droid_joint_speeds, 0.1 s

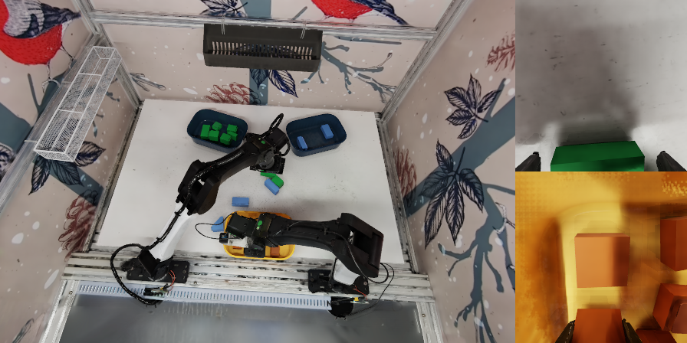R joints 73 95 57 -43 1 -18, 100 -7 37, 7 14 -99, 100 0 7, 30. L joints -42 140 122 -54 -2 -33, 413 -56 33, 25 -16 -96, -16 -98 12, 80. Camera -121 -16 978, 48 1 -88, 6 -100 2

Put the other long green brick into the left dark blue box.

[0.02, 0.00, 0.00, -0.01, 0.00, 0.02, 1.00, 0.00, 0.01, -0.01, 0.01, 0.01, 0.00, 0.56]
